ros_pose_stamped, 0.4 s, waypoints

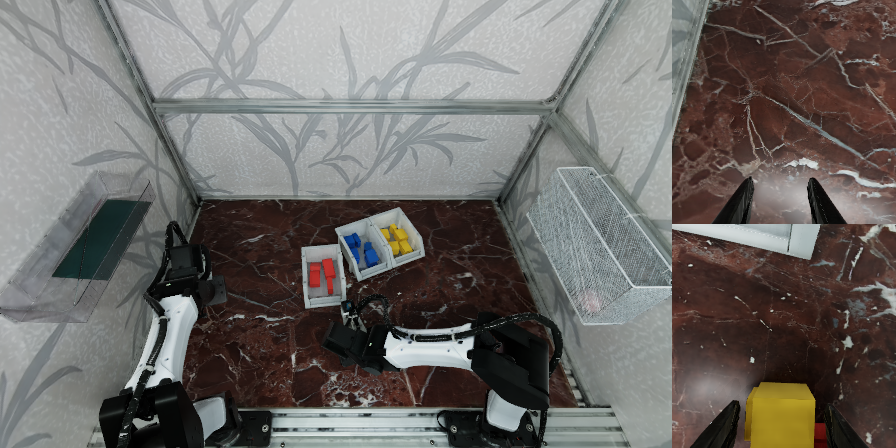R 197 7 31, 47 12 -88, 28 -96 2, 61. L 290 377 136, 46 12 -88, 24 -97 -1, 39. Camera -106 58 904, 63 0 -78, 0 -100 0
right_pose: {position: {x: 0.1974, y: 0.0066, z: 0.0307}, orientation: {x: -0.958, y: -0.138, z: -0.249, w: 0.026}}
right_gripper: {position: 0.0610}
left_pose: {position: {x: 0.2897, y: 0.3773, z: 0.1355}, orientation: {x: -0.962, y: -0.118, z: -0.245, w: 0.034}}
left_gripper: {position: 0.0385}

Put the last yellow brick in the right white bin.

right_pose: {position: {x: 0.1980, y: 0.0085, z: 0.0320}, orientation: {x: -0.959, y: -0.138, z: -0.248, w: 0.028}}
right_gripper: {position: 0.0619}
left_pose: {position: {x: 0.2905, y: 0.3775, z: 0.1360}, orientation: {x: -0.961, y: -0.122, z: -0.245, w: 0.037}}
left_gripper: {position: 0.0388}
